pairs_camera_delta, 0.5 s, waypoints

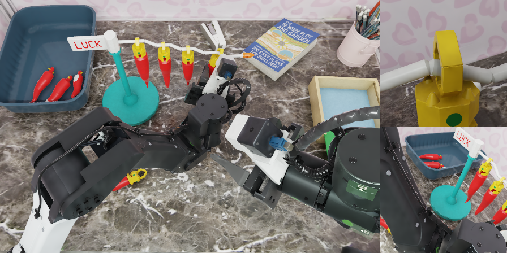R 55 23 425, -76 -35 55, 50 -85 16, 47. L 51 -135 722, 8 -86 50, 95 22 21, 23. Camera 716, 0 -46 -89

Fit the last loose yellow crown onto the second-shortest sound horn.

R: position x=+1 y=+1 z=+0 rotation rx=-0.1 ry=+0.2 rz=-0.1 grip=+1 | L: position x=-2 y=-4 z=+5 rotation rx=+1.3 ry=+14.2 rz=-6.7 grip=-23
